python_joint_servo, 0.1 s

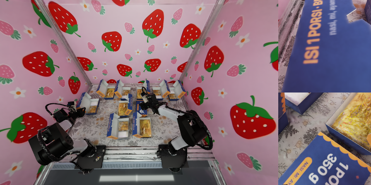R joints 28 91 49 -1 -7 -5, 366 -96 114, 60 44 -67, 57 -82 -2, 75. L joints 44 79 29 12 36 15, 309 464 111, 87 1 -50, 10 -98 16, 43. Camera -73 -51 800, 64 -1 -77, -1 -100 0
right.servo_j([0.481, 1.582, 0.849, -0.012, -0.114, -0.082])
right.gripper.move(0.075)
left.servo_j([0.763, 1.378, 0.502, 0.204, 0.636, 0.261])
left.gripper.move(0.043)

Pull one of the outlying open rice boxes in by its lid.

right.servo_j([0.480, 1.592, 0.850, -0.006, -0.093, -0.082])
right.gripper.move(0.074)
left.servo_j([0.773, 1.342, 0.477, 0.174, 0.676, 0.289])
left.gripper.move(0.030)
